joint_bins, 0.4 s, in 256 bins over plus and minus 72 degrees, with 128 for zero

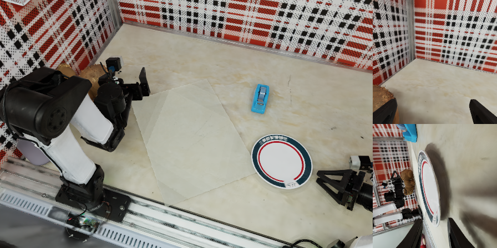R joints -36 112 43 -59 -64 -40, 233 -288 35, 32 87 -36, -14 -33 -93, 34. L joints -4 92 10 80 -18 -5, 361 333 139, 97 26 -4, 26 -96 8, 93. Camera -125 -3 708, 52 16 -84, 29 -96 0

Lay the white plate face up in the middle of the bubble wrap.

141 119 118 154 124 157 92 128 128 128 128 128 128 255
